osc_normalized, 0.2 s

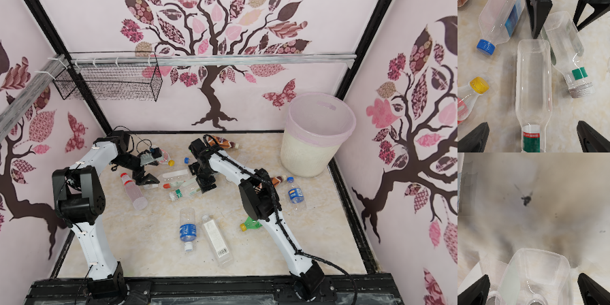R 415 68 35, 8 34 -94, -84 -48 -25, 89. L 425 245 105, 12 -59 -80, -98 -22 1, 89. Camera -115 -58 887, 63 -1 -77, -2 -100 -1

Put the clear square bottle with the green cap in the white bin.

[-0.003, -0.001, -0.001, 0.000, 0.000, 0.000, -0.98, 0.000, 0.000, 0.000, 0.000, 0.000, 0.000, -1.00]
